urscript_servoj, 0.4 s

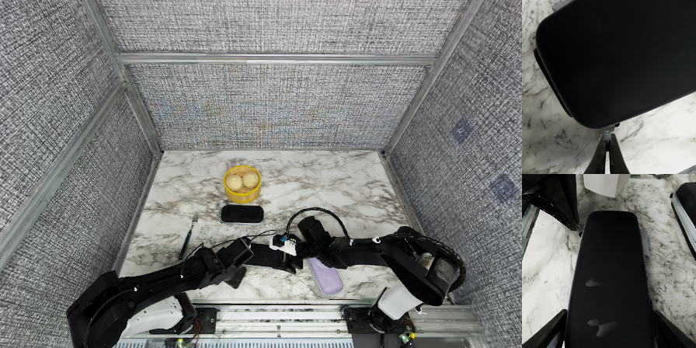R joints 44 94 32 17 -32 -27, 195 8 39, 6 80 -60, 100 -8 -1, 79. L joints -52 65 28 -36 -7 -20, 144 153 25, 27 -15 -95, -52 -85 -1, 3. Camera -121 68 877, 64 -1 -77, 0 -100 0
servoj([0.7672, 1.6345, 0.5552, 0.3010, -0.5640, -0.4762]) # right
rq_move(38) # right
servoj([-0.9074, 1.1337, 0.4853, -0.6310, -0.1202, -0.3435]) # left
rq_move(246) # left

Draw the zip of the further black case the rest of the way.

servoj([0.7672, 1.6333, 0.5545, 0.2875, -0.5634, -0.4911]) # right
rq_move(88) # right
servoj([-0.6203, 1.1113, 0.4654, -0.6145, 0.1140, 0.3376]) # left
rq_move(255) # left
